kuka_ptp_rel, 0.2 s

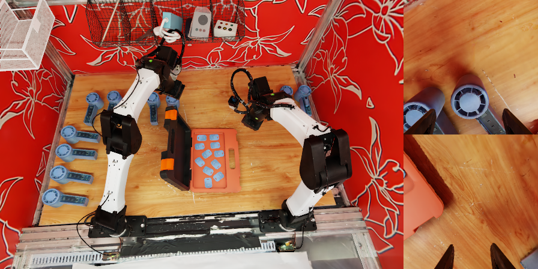R joints 15 100 74 -45 -2 -42, 376 -199 93, 31 11 -94, 81 -55 21, 41. L joints -21 139 136 -67 -2 5, 518 117 107, 34 -9 -94, -41 -91 -6, 77. Camera -103 5 888, 47 -1 -88, -3 -100 0

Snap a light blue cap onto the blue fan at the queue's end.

R: PTP_REL {A1 3.93, A2 -0.74, A3 -0.47, A4 -2.90, A5 0.27, A6 -3.70}
R: GRIP(39.5)
L: GRIP(76.8)
